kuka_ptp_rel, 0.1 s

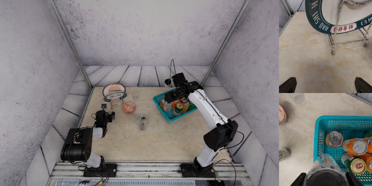R joints 21 101 106 -67 -3 -5, 399 -150 257, 44 22 -87, 44 -90 0, 57. L joints 1 88 24 35 -5 0, 384 325 81, 87 9 -48, 8 -100 -6, 88. Camera -125 53 898, 66 1 -75, 0 -100 -1

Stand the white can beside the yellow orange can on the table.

R: PTP_REL {A1 2.09, A2 -0.72, A3 -0.21, A4 -0.61, A5 0.61, A6 1.46}
R: GRIP(51.7)
